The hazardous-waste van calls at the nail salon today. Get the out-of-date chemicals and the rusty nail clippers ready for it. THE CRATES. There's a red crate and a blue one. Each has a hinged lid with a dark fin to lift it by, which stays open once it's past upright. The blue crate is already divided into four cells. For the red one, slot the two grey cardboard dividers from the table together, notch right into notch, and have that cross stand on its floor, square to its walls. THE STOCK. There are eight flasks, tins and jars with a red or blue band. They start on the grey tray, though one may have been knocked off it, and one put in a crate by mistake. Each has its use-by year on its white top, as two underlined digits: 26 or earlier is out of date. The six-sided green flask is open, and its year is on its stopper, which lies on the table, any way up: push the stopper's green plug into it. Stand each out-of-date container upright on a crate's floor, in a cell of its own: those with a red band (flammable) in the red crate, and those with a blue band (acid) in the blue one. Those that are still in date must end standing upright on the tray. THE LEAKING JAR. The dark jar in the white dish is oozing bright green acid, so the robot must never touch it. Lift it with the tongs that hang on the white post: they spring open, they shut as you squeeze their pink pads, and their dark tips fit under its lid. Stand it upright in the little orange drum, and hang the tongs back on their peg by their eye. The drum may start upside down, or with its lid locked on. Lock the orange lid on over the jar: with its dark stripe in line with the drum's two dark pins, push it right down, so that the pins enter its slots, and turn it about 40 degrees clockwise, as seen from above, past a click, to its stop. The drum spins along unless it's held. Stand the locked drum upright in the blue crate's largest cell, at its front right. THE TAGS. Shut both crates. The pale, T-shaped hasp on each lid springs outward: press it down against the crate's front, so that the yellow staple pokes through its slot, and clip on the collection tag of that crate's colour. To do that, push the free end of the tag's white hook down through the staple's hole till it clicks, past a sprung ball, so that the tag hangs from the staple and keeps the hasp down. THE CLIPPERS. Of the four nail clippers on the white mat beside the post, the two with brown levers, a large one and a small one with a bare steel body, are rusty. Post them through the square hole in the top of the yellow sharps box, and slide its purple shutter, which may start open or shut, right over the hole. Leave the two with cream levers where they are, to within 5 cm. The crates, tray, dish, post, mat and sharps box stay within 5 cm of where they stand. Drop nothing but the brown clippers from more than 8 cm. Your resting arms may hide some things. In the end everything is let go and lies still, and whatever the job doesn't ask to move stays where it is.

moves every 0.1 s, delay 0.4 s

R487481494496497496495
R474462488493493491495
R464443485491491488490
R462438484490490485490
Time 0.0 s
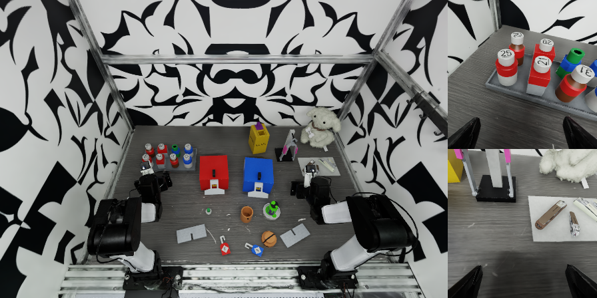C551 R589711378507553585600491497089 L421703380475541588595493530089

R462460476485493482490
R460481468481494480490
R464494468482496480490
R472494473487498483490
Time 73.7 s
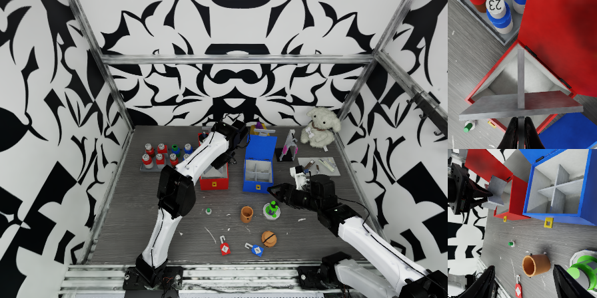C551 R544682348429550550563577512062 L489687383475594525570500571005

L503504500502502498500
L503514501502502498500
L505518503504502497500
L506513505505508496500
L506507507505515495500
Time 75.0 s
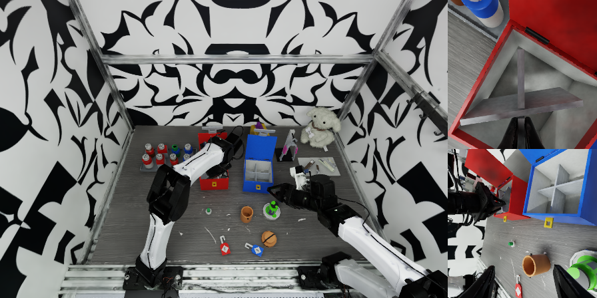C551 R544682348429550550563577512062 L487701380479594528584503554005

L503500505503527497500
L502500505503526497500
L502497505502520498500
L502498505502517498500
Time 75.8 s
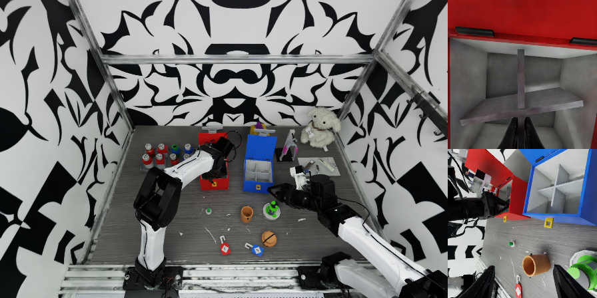C551 R544682348429550550563577512062 L487705380496594534599499513005

L501497501500505499500
L501497501500504499500
L501497501500504499500
L501497501500504499500
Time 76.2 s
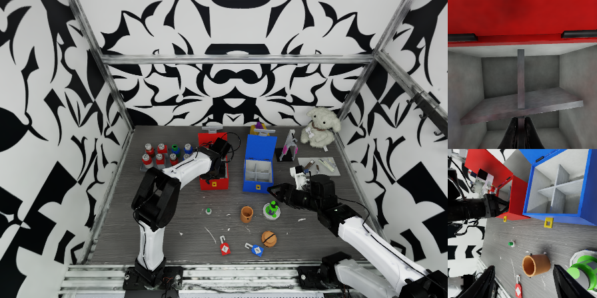C551 R544682348429550550563577512062 L487707381500594535600499502005

L501497500500503499500
L501497501
L502497501
L502497501
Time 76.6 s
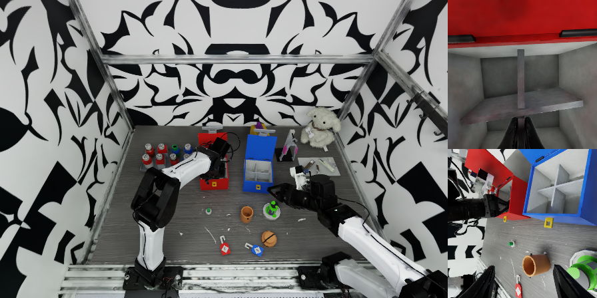C551 R544682348429550550563577512062 L487707381501594534600499500005

L502498501
L502498501
L502498501
L502498501
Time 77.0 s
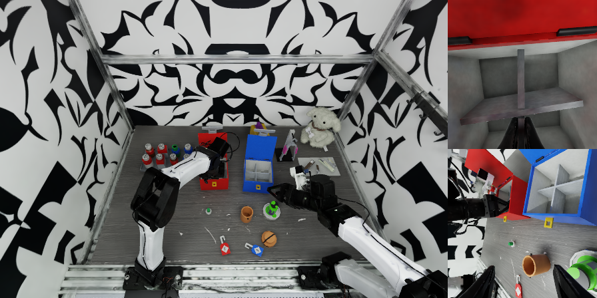C551 R544682348429550550563577512062 L487707380502594534600499498005

L502498501501500499514
L501498501501500499511
L501498501501500499506
L501499500
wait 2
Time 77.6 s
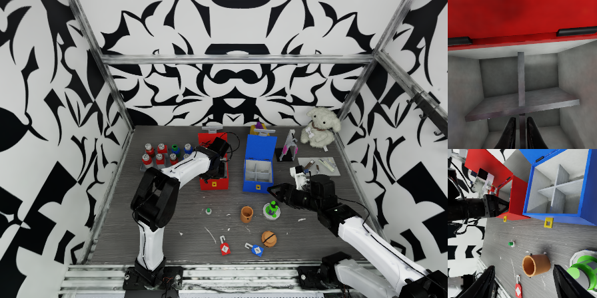C551 R544682348429550550563577512062 L487707381502594534600499498014

L501480500
L501460500
L501461500
L501470501
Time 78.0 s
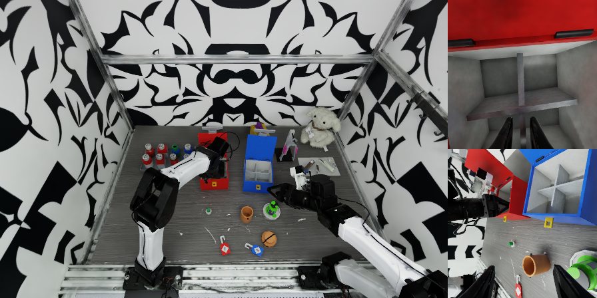C551 R544682348429550550563577512062 L487706381502594534600498498017

L498490496
L497502495496500502500
L499503497497500502500
L500502499
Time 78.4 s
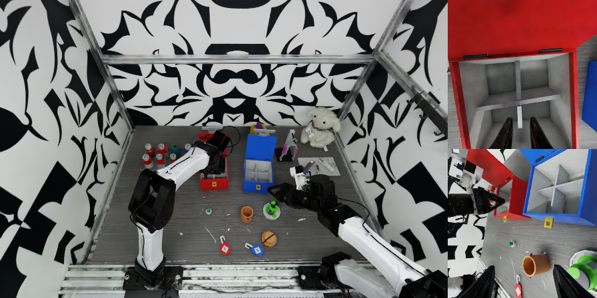C551 R544682348429550550563577512062 L488697382504593537600497498017

hold
L501502501
L501504501
L500506500
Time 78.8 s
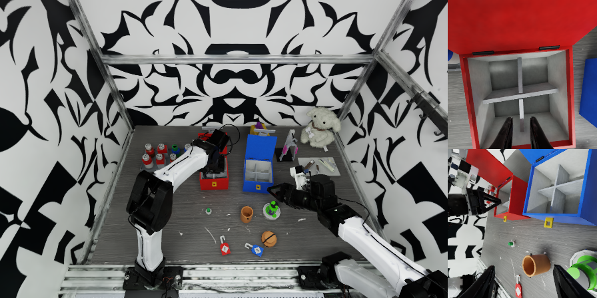C551 R544682348429550550563577512062 L487695380503594535600498498017

L500506500
L500503500
hold
hold
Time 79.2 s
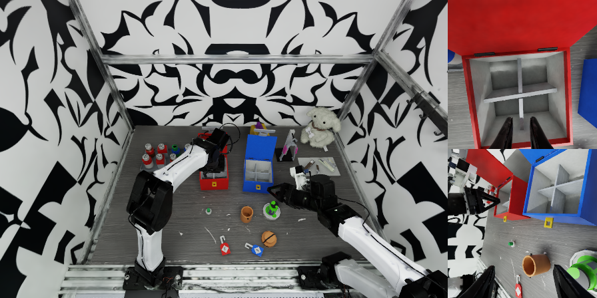C551 R544682348429550550563577512062 L487695381503594535600498498017

hold
L484488499508502500530
L469475498515504500530
L457474502520505499516
L453469514524505498500
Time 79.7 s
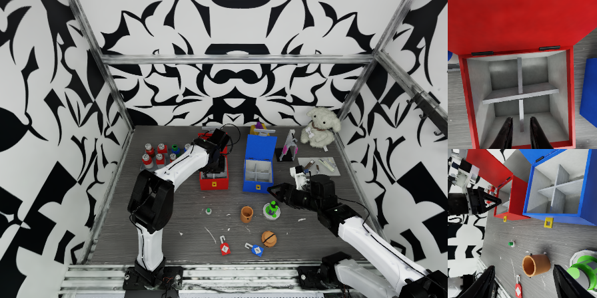C551 R544682348429550550563577512062 L487696381503594534600498498017

L460475523525506498500
L465488527522507500500
L470496530520508500500
L474495531520509499500
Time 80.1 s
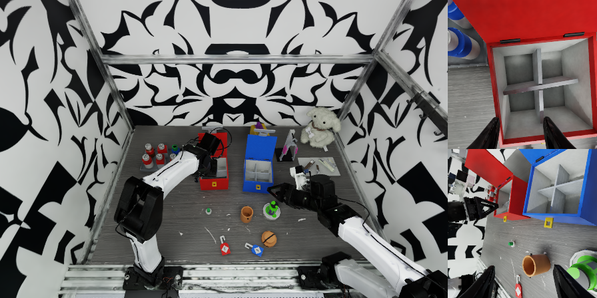C551 R544682348429550550563577512062 L477694378503591541600499495046

L485490526517508498500
L491488524516508497500
L496487523515507497500
L496491521513506498500
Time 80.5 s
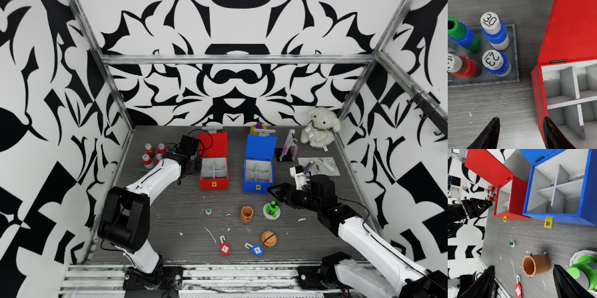C551 R544682348429550550563577512062 L463695384503584554600501493046

L495495518511505498500
L495497516509505498500
L497501512507504499500
L498502510506504499500
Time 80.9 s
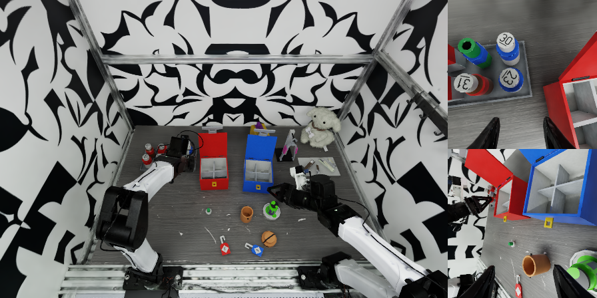C551 R544682348429550550563577512062 L457695390506578562599501490046

L499502509505504499500
L498501509505504499500
L498501509505503499500
L500500507505503499500
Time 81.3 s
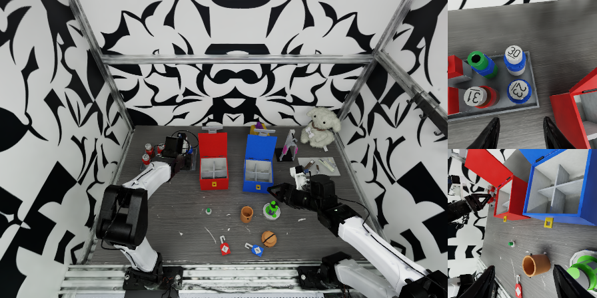C551 R544682348429550550563577512062 L454695394507574567599501488046

L502499505504503498500
L503499503504503498500
L502499502503502499500
L502500501503502499500
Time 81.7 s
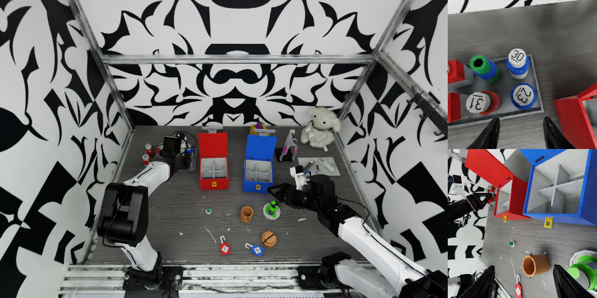C551 R544682348429550550563577512062 L453696396508573568599501487046

L502500501503502499500
L502499501502502499500
L502497502
L501496502
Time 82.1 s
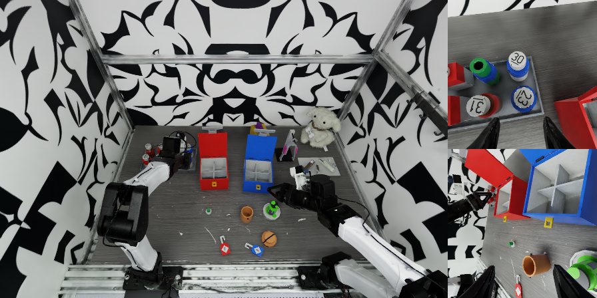C551 R544682348429550550563577512062 L453696397509572569599501486046

L501497501
L500498501
hold
hold
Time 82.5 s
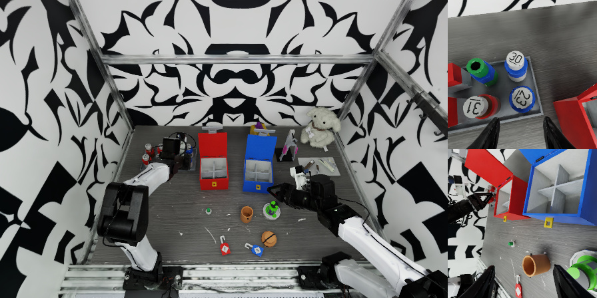C551 R544682348429550550563577512062 L453696397511571570599500485046

L500505506
L501510511
L502513514
L502512515
L502504516
L502499516504500500500
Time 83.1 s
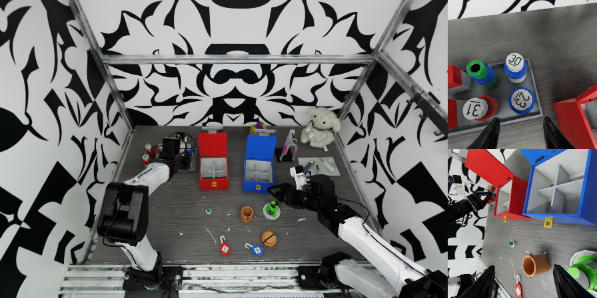C551 R544682348429550550563577512062 L453697398511571570599500484046

L502497513504500500500
L501498512
L501500512
L502502513
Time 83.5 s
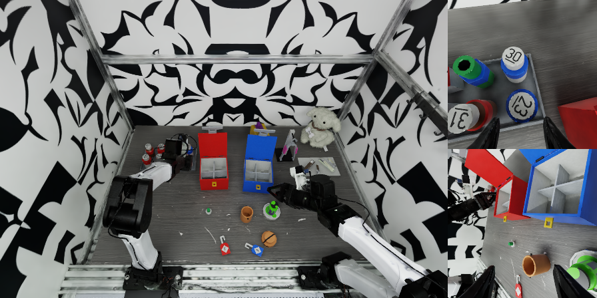C551 R544682348429550550563577512062 L454702400511572568599500484046

L502502512
L501499510
L501497508
L501495507
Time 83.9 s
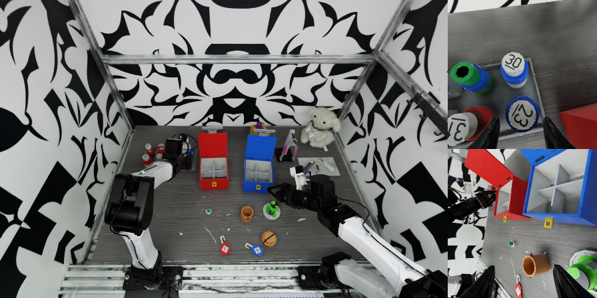C551 R544682348429550550563577512062 L454703402511571569599501484046

L501496506
L501496506501499500495
L501496506501499500495
L501497505501499500490
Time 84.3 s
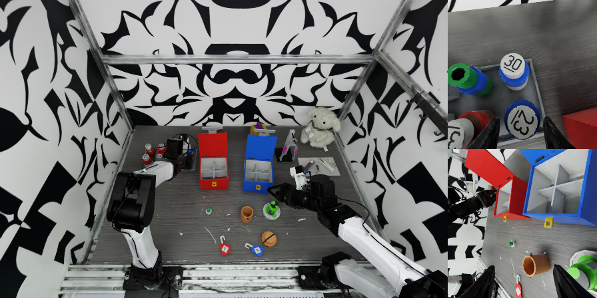C551 R544682348429550550563577512062 L454705403511571569599501484046

L500500502500499500490
L500502500499499500490
L499501500499500500490
L500500500500500500490
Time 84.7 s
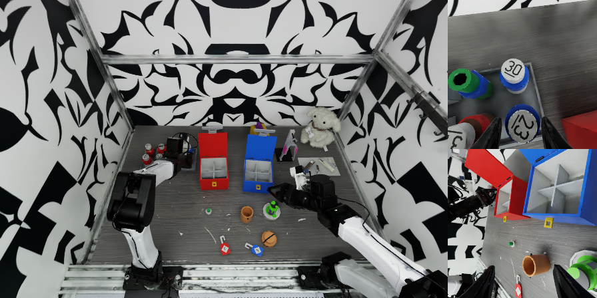C551 R544682348429550550563577512062 L454703404511570570599501484040

L499500499500500500490
L500500499500500500495
L500500499500500500495
L500500499500500500495
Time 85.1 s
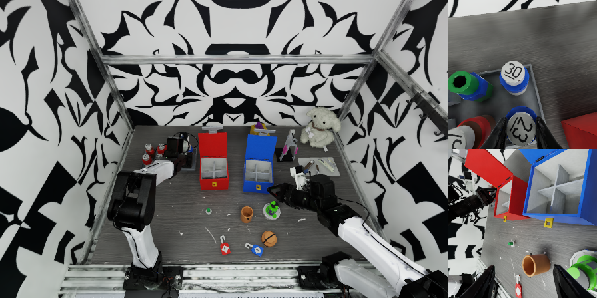C551 R544682348429550550563577512062 L454703405511570570599501484029

L500500499500500500505
hold
hold
R510501499500501496500 L500486496
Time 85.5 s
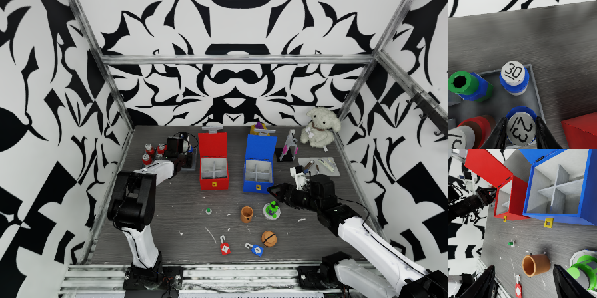C551 R544682348429550550563577512062 L454703405511570570599501484028

R521503499500501491500 L501471493
R529504499500502487500 L502457490
R521499498501500489500 L501457492
R520498496502499488500 L502451489503499499500
R523500496501499486500 L504453483
R530501497501501484500 L506453476
R523499498501500487500 L507459481
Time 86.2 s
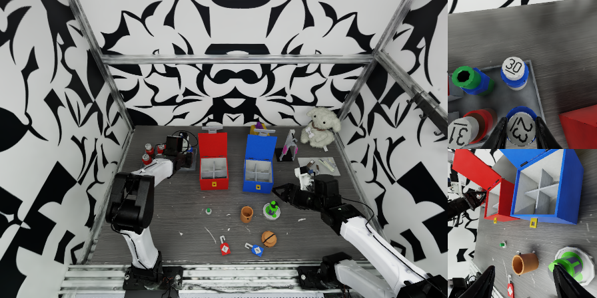C551 R550684349435555552568573508062 L454700403511572568599501484028

R523500496501500486500 L511458482502499500500
R525501496501500485500 L513458480
R531501497501501483500 L516456476501498500500
R523499497502500487500 L511461481503498500500
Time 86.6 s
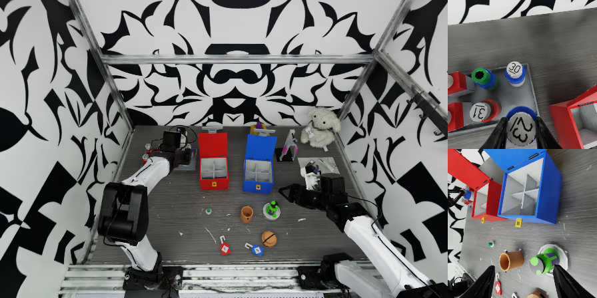C551 R558684349442562553576564507062 L455689398511572569599500485028

R523500497501500486500 L517466483503497499500
R525500496501500485500 L524472484502497500500
R531499498501501484500 L534473483501497500500
R524498498501500487500 L526474487502497499500
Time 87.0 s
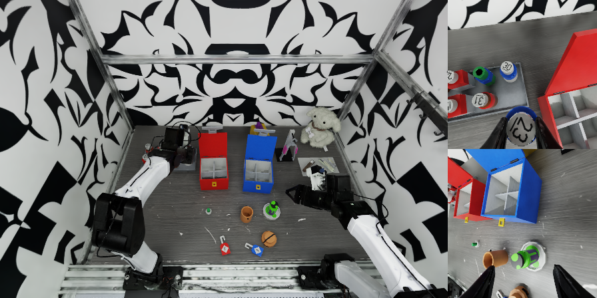C551 R565686349452569554584554506062 L459679393511572568599500484028

R524499497501500487500 L524474489503496499500
R525500496501500485500 L524477489503495499500
R531500497501501484500 L532476488503495500500
R524497498501500487500 L527480490503496499500
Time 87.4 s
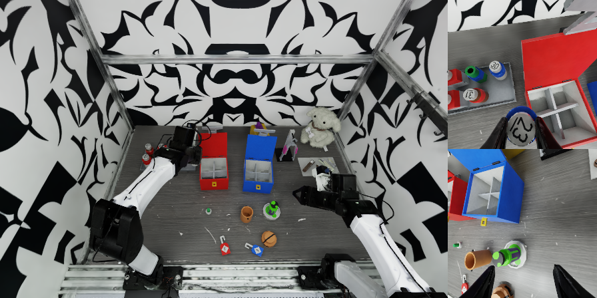C551 R573687348462574555590543504062 L469674388511572568599501483028

R514495498501499491500 L526483492502495500500
R505494498500498494500 L525488492500494501500
R502495499500499496500 L532487491500495501500
R501494499 L527488491501496500500
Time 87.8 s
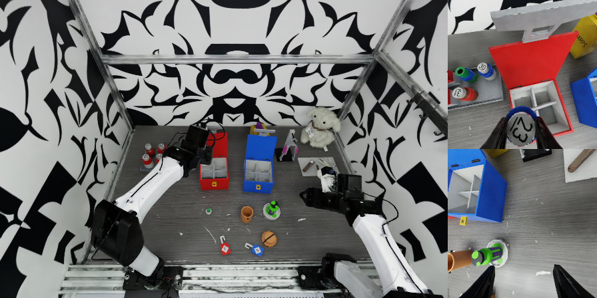C551 R581688348472578555595532503062 L479668384512571569599500483028

R501494499 L524488490501496500500
R501495499 L525488491500495501500
R500497499 L533486490501495501500
L526489492501496501500
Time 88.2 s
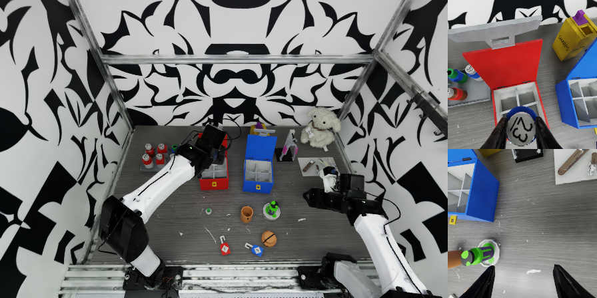C551 R584688347476580555596527503062 L490664382511571570599500484028

L524497493500495501500
L525502497500494502500
L533503499501495502500
L527503497501497502500
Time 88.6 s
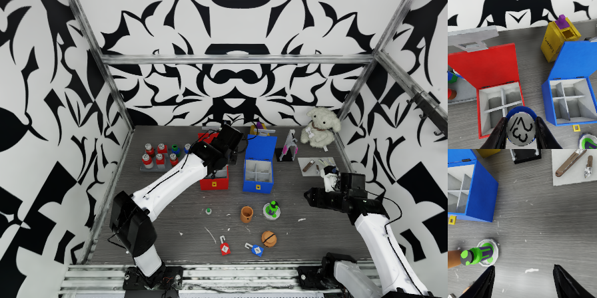C551 R584687347477580555597526503062 L502661379512571570599499485028

L524507499501496501500
L522511505502495501500
L529514509502495501500
L524512505502497501500
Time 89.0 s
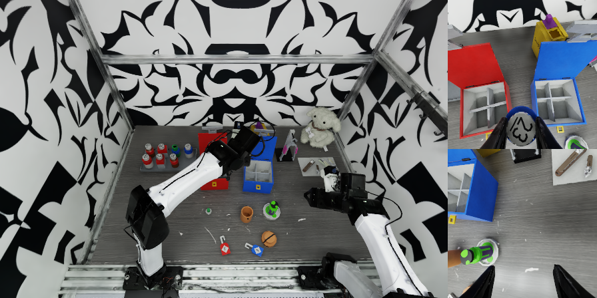C551 R584687347477580555597526503062 L512662378511571569599499486028

L525512505502497501500
L526511506503497500500
L531511509504497500500
L525511506503497501500
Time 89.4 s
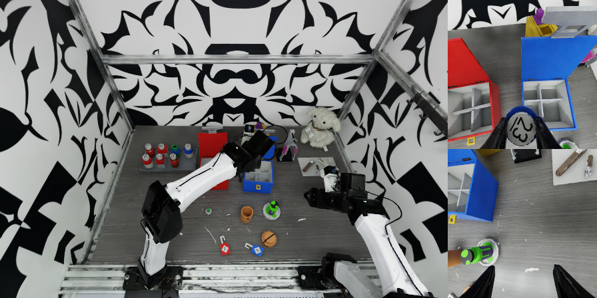C551 R584687347477580555597526503062 L521668379509572569599500487028

L522510505503497501500
L517506505503497500500
L515503505503497500500
L513504503502497501500
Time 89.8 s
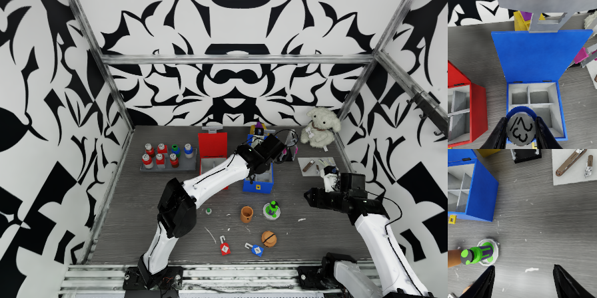C551 R584687347477580555597526503062 L531673381509572569599500488028

L511505502502497502500
L508505500502498503500
L505505499501498503500
L505504499501498503500
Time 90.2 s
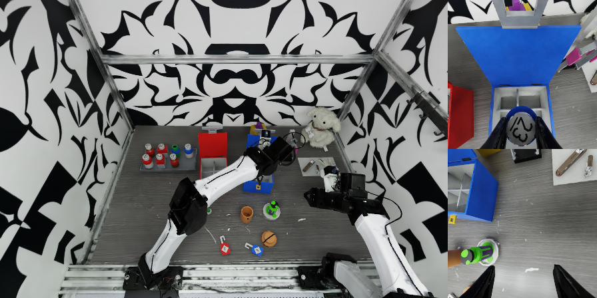C551 R584687347477580555597526503062 L537677383509571569599498489028

L505502500502498502500
L505503500502498502500
L503503499502498503500
L502501499502498502500
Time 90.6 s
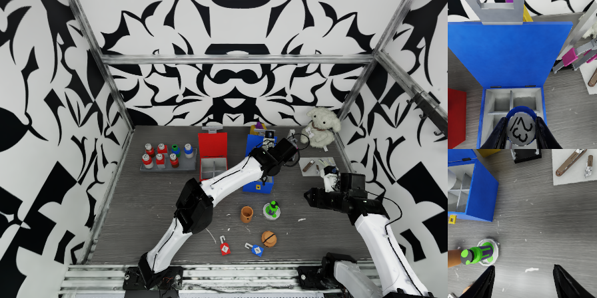C551 R584687347477580555597526503062 L541679384509571569599498489028

L500499499502498503500
L498498498502498502500
L498498498502498502500
L498499498502499503500
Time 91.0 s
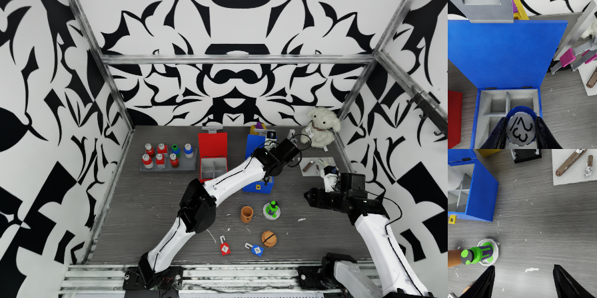C551 R584687347477580555597526503062 L543680384509571570599498489028

L498500498
L499501499
hold
hold
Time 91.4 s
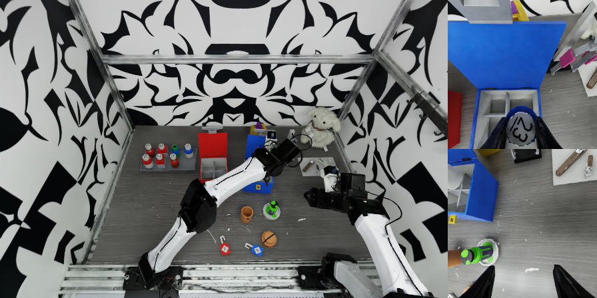C551 R584687347477580555597526503062 L543680384508571570599498490028

hold
hold
hold
hold
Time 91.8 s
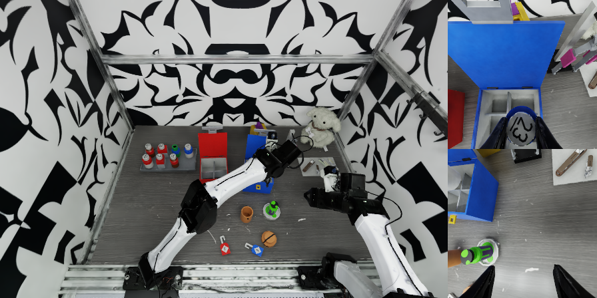C551 R584687347477580555597526503062 L543680384506570571600500491028

hold
hold
hold
hold
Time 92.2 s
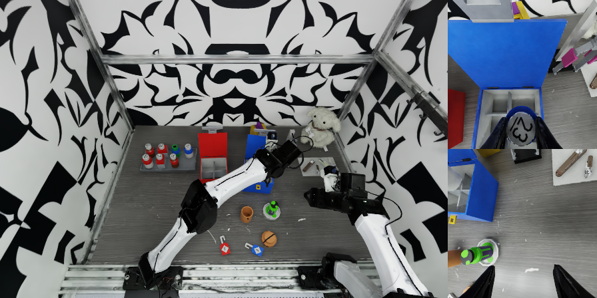C551 R584687347477580555597525503062 L542680384506570571600501491028

L500503505
L500508510
L501513515501499499500
L502515519
L502514521502499497500
L501511523502500497500
L502507517502500497500
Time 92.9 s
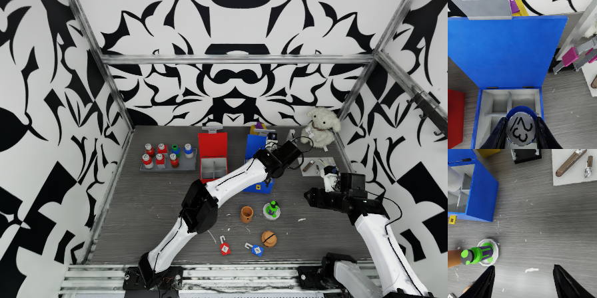C551 R584687347477580555597525503062 L543681384506570571600502490029

L503507511501501497500
L504507506501501497500
L503508505
L502517503
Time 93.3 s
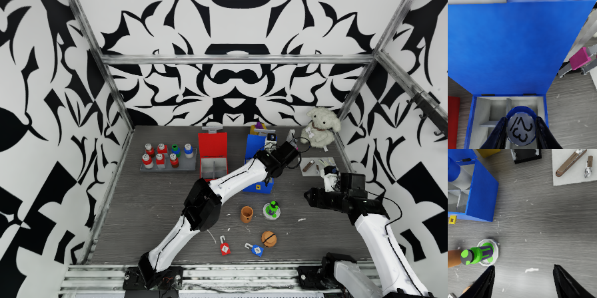C551 R584687347477580555597525503062 L543687389504570571600502492029

L501523502
L501524502
L501520503
L503513504501501497500
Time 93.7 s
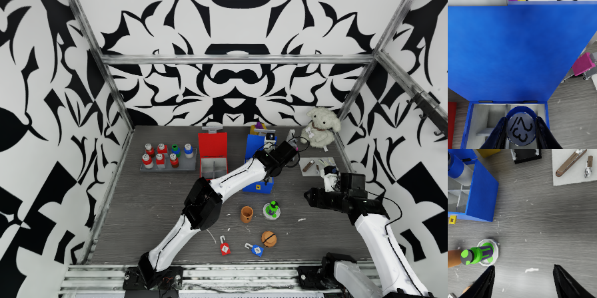C551 R584687347477580555597525503062 L543688391505569572600501492028

L503508504501501497500
L502507503500501497500
L501510503
L500513501
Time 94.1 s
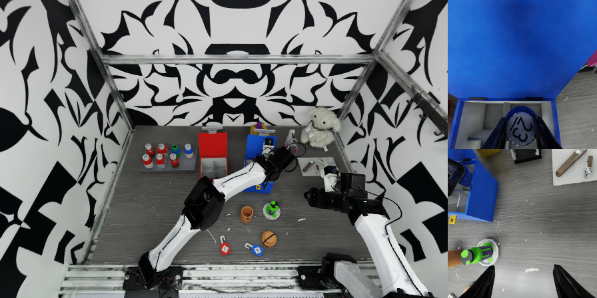C551 R584687347477580555597525503062 L542696391504570572600503492029

L500514501
L500515501
L500514501
L501511501
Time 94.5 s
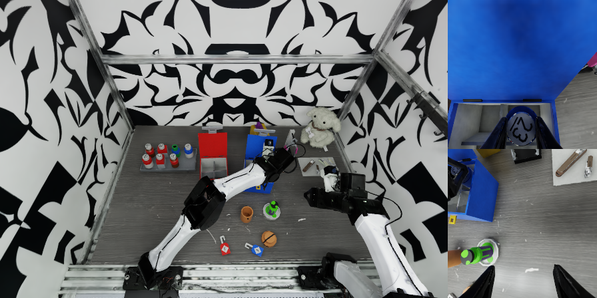C551 R584687347477580555597525503062 L543697391505569573600502492029

L501509501
L500509501
L500509501
L499509501
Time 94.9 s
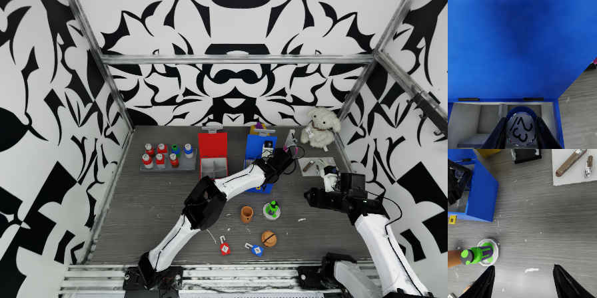C551 R584687347477580555597525503062 L543699391505569573600502492029

L500508500
L501505500
L500502501
hold
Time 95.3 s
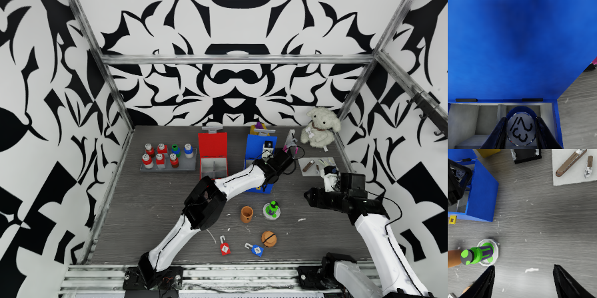C551 R584687347477580555597525503062 L543700391506569573600501492029

hold
hold
hold
hold
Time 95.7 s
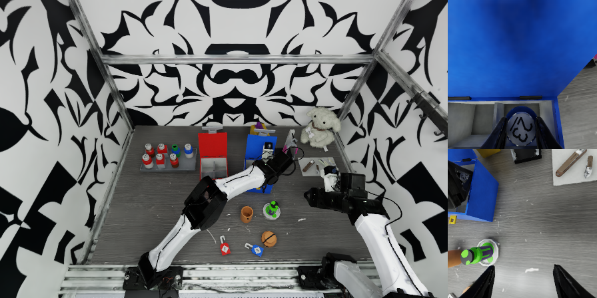C551 R584687347477580555597526503062 L544702391507569572600500490029

hold
L500499499500499500514
L500499499500500500505
hold
hold
